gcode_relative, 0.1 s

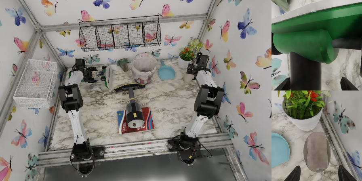R 476 -469 165, 69 -25 -68, -33 -94 1, 59. L 574 266 73, 51 -38 -78, -83 2 -56, 72. Camera -187 3 970, 54 -4 -84, -10 -100 -2

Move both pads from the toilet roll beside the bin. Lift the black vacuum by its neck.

T1 G91 G1 X0.0 Y0.0 Z0.0 A0.0 B0.0 C0.0 S59.9
T2 G91 G1 X-9.2 Y4.3 Z11.3 A-0.2 B0.3 C0.6 S72.4
